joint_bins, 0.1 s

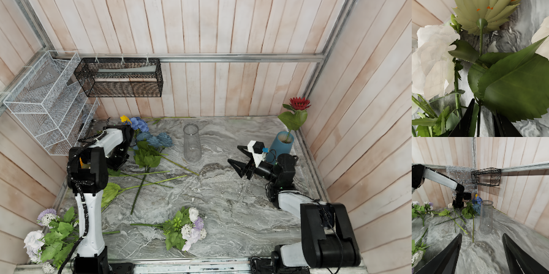R joints 1 82 28 53 -55 0, 345 -168 226, 58 82 -1, 82 -58 -1, 70. L joints -2 136 107 -71 -27 -72, 414 368 23, -15 47 -87, 90 -30 -32, 25. Camera -117 -42 901, 63 -2 -77, -3 -100 0

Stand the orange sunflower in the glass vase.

128 128 128 128 128 128 192 128 128 127 129 128 128 70
